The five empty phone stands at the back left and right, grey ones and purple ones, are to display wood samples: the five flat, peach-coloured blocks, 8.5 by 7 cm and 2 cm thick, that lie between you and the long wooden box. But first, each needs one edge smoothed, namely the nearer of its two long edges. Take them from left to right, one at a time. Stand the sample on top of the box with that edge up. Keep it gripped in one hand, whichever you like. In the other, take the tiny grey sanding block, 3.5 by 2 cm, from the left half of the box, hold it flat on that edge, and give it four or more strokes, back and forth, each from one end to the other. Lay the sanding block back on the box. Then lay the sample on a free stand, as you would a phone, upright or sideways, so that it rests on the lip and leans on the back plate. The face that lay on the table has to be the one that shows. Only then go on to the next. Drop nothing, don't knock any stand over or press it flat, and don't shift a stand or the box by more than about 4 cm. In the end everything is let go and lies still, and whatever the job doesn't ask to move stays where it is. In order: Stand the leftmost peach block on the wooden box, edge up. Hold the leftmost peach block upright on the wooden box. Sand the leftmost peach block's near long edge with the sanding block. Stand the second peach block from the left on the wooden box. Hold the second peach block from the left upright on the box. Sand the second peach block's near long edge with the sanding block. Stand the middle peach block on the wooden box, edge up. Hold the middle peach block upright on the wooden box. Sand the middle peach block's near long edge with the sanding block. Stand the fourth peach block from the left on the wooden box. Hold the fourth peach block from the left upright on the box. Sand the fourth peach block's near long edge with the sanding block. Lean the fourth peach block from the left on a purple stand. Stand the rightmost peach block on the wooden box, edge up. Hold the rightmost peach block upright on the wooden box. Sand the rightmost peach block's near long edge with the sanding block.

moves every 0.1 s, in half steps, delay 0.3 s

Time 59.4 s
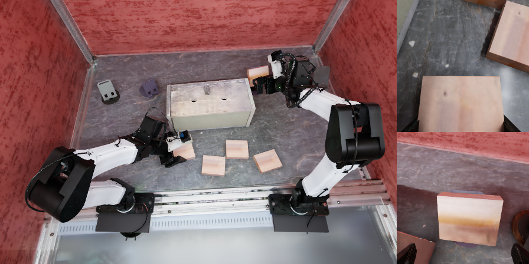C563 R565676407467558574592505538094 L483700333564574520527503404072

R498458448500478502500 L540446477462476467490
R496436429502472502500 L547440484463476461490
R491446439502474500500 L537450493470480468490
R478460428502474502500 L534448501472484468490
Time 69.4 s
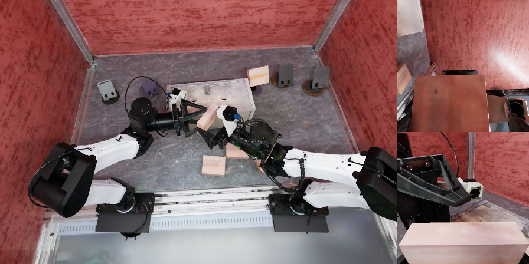C563 R503651346419506559559499581086 L502647344599501513502400495095

R509506515 L498528520534520529500
R516508529 L504536524536518529500
R526512548498500496490 L502548526536518529500
R527514558 L502550528536518527500
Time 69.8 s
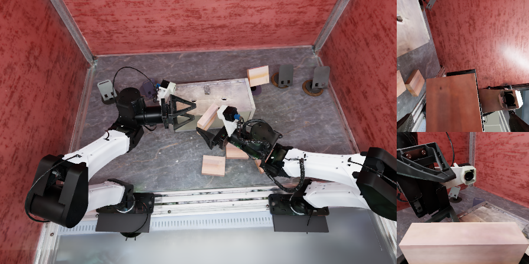C563 R503651346419506559559499581086 L495645347599507512510403479095

R527514566498494496490 L500544528538520523500
R527506568500492498490 L500542528539520519500
R512488549504490502490 L497536514527518514500
R508476549508488505490 L497532514527518512500
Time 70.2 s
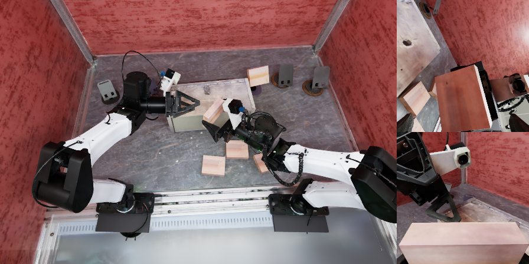C563 R509654354422509562562499579086 L497648354598518509520412457095

R512474555510488505490 L499530518529518510500
R512476551510492503490 L499524514523516508500
R516480555508492503490 L499528518525518508500
R514480555508490503490 L498528522529520508500
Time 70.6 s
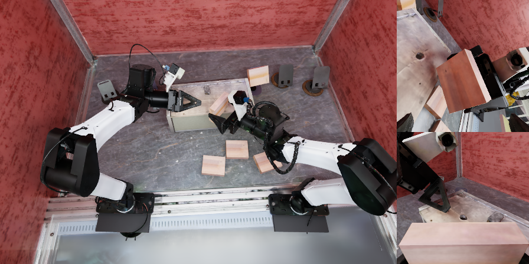C563 R514658363421513560561501579086 L498651359597525506523424439095

R516490557508490503490 L501528532535522511500
R518502554508494501490 L501532532539522511500
R504510530508492501490 L500532530539522513469
R497510518508492501490 L499534532539522515469
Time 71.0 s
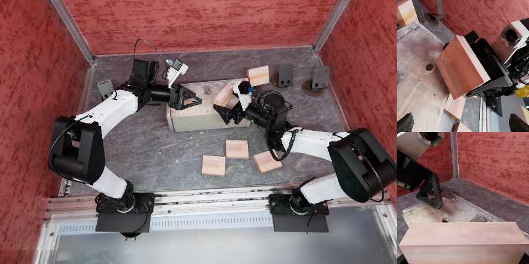C563 R519658373421513560561501579086 L498652364596528504522438424095

R493502509510494503490 L499536536539520517482
R495502508508496503490 L499538536539520517500
R497506508506498502490 L497540536537520519500
R498512506 L499538538536520521500
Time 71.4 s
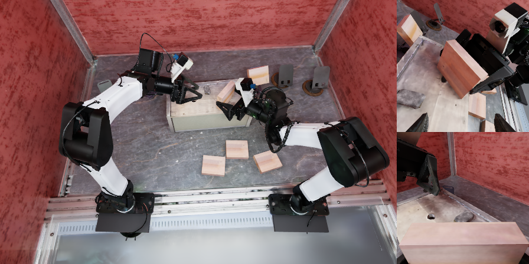C563 R521662377421513559560501580086 L500654370595532502517457411065

R500512504 L503540538534520523500
R500510502 L507542535534518525500
R502510502 L516554521520514522500
R502510502 L519562508509510517500
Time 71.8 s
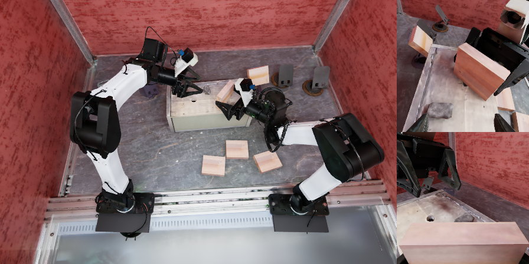C563 R520662378420510559559499581086 L501656380592540503509486401065

R502510502 L522564498501508512500
R502510502 L518556497497506510500
R502510502 L514548499496502506500
R502510502 L512544497492502503500
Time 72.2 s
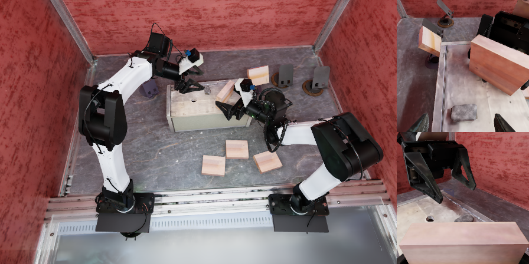C563 R520662378420509559559499581086 L503660385588547505504503400065

R502510500 L512542495490502503500
R500510500 L511546491488500503500
R502510500 L511548491486500503500
R502510500 L511548489486500503500
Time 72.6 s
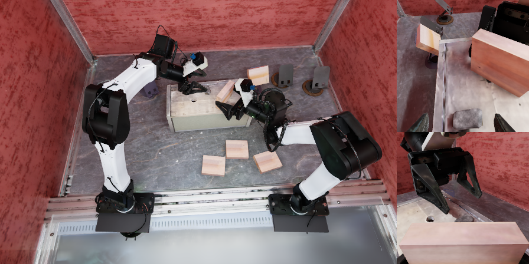C563 R520662378419508558559498581086 L505663386587548506502507400065

R502508502 L507550487482500503500
R502510500 L503550486480498504500
R502508500 L499548486480498504500
R502508500 L499544484480498504500
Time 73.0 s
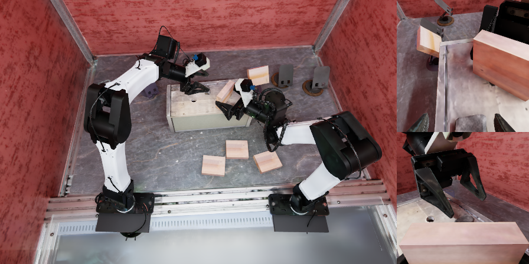C563 R520662378419508558558498581086 L507663387588548506501510401065

R500508500 L499544484480500504500
R500508500 L499544484480500504500
R500508500 L497538484482500503500
R500508500 L497526486486500501500
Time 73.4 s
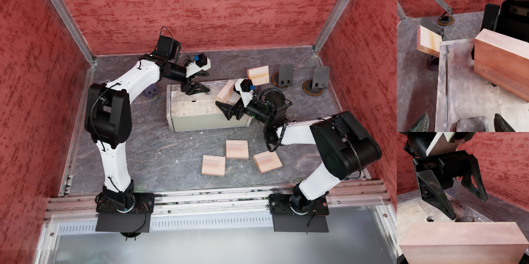C563 R520662378419508558558498581086 L508664387587548506502510401065

R500508500 L499510490492500499500
R500508500 L500498496
R500508500 L502496496
R500508500 L502496496
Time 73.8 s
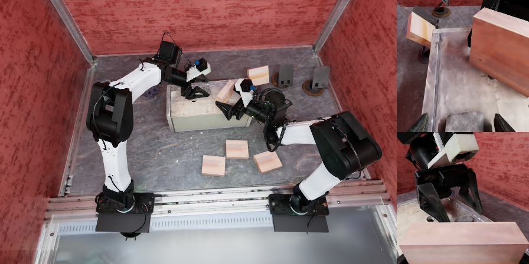C563 R520662378419508558558498581086 L507670385586550503502503400065

R500508500 L502496496
R500508500 L502496498
R500508500 L500496498
R500508500 L502496498
R500508500 L500496498
R500508500
R500506500
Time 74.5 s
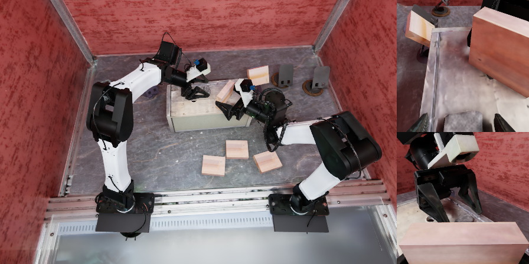C563 R520662378419508558558498581086 L507670385586550503502502400065

R500506500
R500506500
R500504500 L500498502502500500460
R500502500 L500498502502500500460
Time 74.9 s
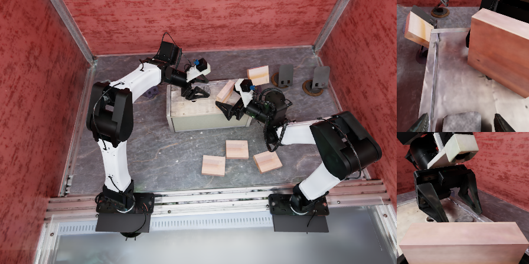C563 R520662378419508558558498581086 L507670385587550502502501400065

L500498502502500500460
L500498502502500500466
L500472500502500500466
L500444500500500500466
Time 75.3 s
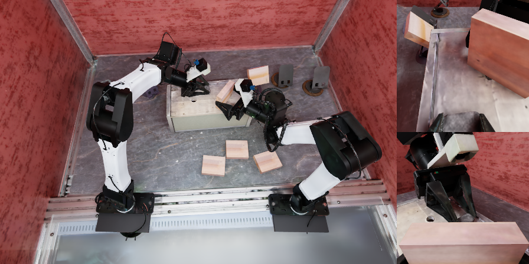C563 R520662378419508558558498581086 L507670385587550502502501400035

L507416492
L513392487
L516392475
L519390465
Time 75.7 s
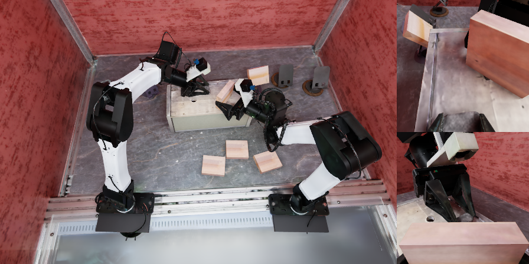C563 R520662378419508558558498581086 L507668384587550502502500400035

L521388466
L521390466
L512418477504494502490
L530454480504492504490
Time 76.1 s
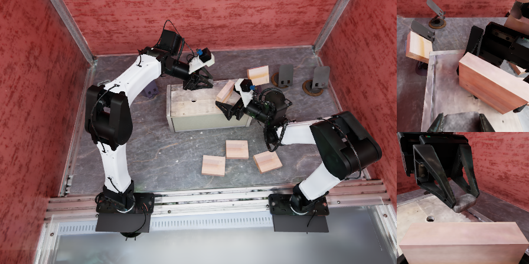C563 R520662378419509558558498581086 L510657382587549500500500400035

L545484484504492506490
L557496486504492504490
L544498495506492504490
L529504518506488502490
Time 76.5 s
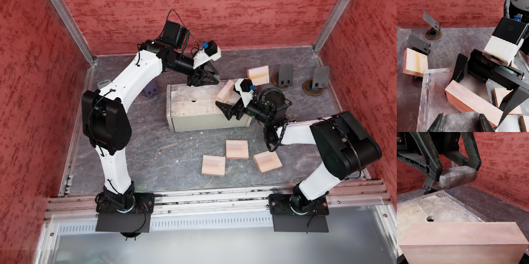C563 R520662378419509558558498581086 L516646376588548498498500400035

L521502536508488503490
L519508542508488503490
L521514542506490502490
L519510542506490502490
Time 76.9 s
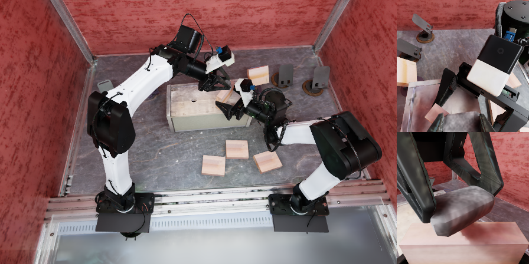C563 R520662378419509558558498581086 L524647371587549496496499400035

L517500535508492501490
L515494533510492501490
L515494533510492501490
L515496535510492501490
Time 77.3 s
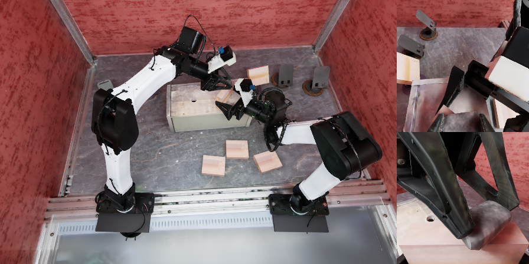C563 R520662378419509558558498581086 L525650375587550498499497400035

L515498535510494501490
L512498531508494501490
L510494529508494501490
L506492525508494501490
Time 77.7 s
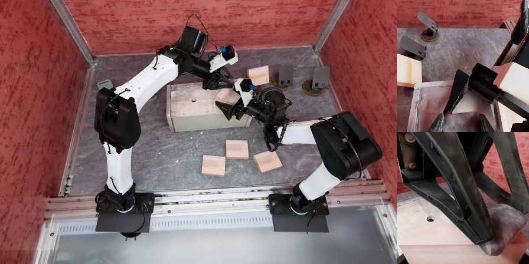C563 R520662378419509558558498581086 L527650376587549498499498400035

L506490523510494501490
L504490520508494501490
L504490520508494501490
L505492518508494501490
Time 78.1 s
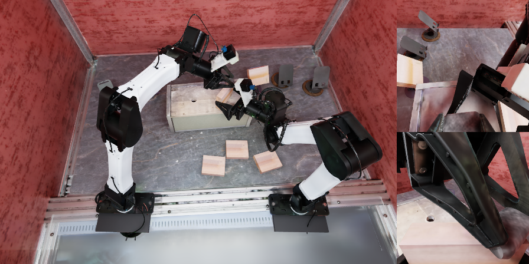C563 R520662378419509558558498581086 L528651378587549498499498400035

L503498514506494502490
L501502508
L502502504
hold
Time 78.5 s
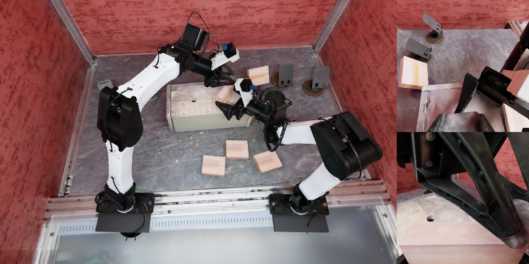C563 R520662378419509558558498581086 L528650379587549501501501400035

hold
hold
hold
L496494494502502498507
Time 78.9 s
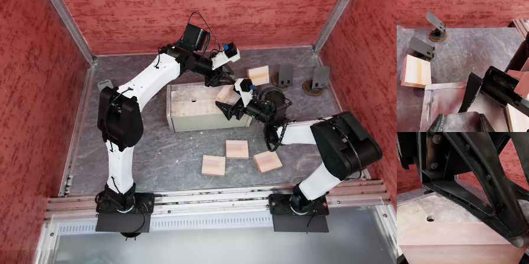C563 R520662378419509558558498581086 L529650380586550503502502400035

L493492489504502496500
L493500489
L493508489
L478506468
L464502449
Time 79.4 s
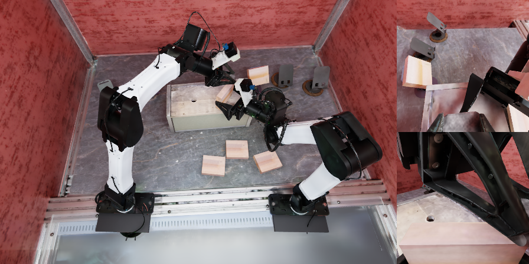C563 R520662378419509558558498581086 L529651381587550504502503400035

L448504426
L441506415
L453504432
L453512434496502504500
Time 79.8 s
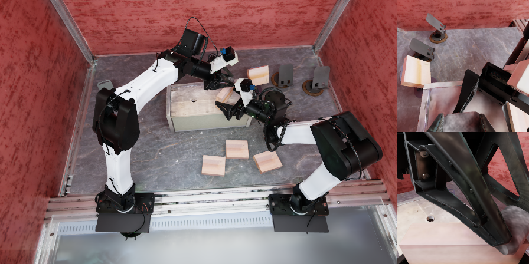C563 R520662378419509558558498581086 L527652377588548505502505400035

L449520432494502504500
L469522463492502503500
L492524497490502505500
L519524534492502505500
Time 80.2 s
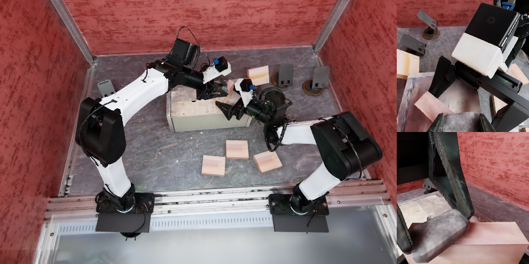C563 R520662378419509558558498581086 L521652368587548504502505400035

L530522551492502505500
L534522553494502506500
L534522551493500508500
L530514549496500506500
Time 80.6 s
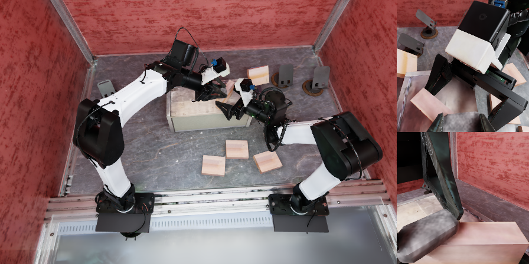C563 R520662378419509558558499581086 L522652369588548503502503400036

L528506546498500504500
L498504500500500504500
L469500457
L459500441500500504500
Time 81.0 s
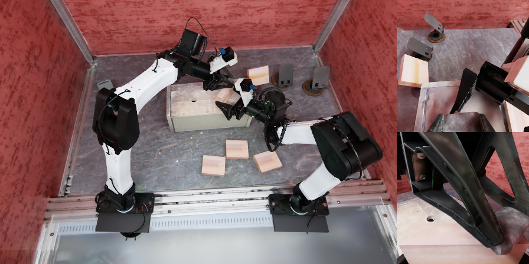C563 R520662378419509558558499581086 L528652379588548503502503400035

L448502424
L444504423
L453502438
L451510436498502502500
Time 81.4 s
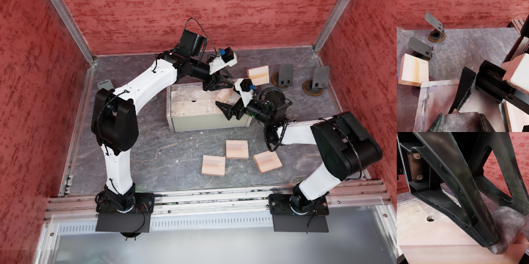C563 R520662378419509558558498581086 L526652377588548504502504400035

L451516434498502504500
L471520464496502504500
L494522498492502505500
L519522536494502506500
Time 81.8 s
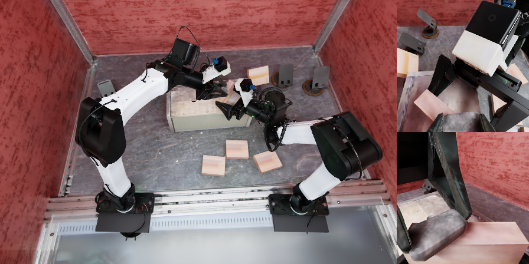C563 R520662378419509558558498581086 L521652368587548504502504400035

L532520551494502506500
L534520553494502506500
L532520551496500506500
L530514549496500506500
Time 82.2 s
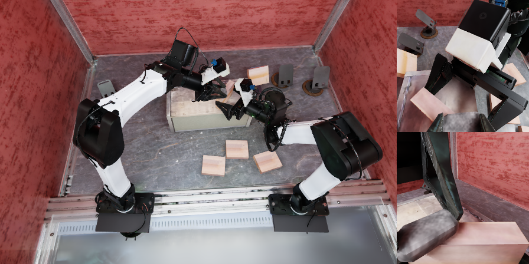C563 R520662378419509558558499581086 L522652369588548503502503400036

L528506546498500504500
L500502502
L469500457500500504500
L459500439
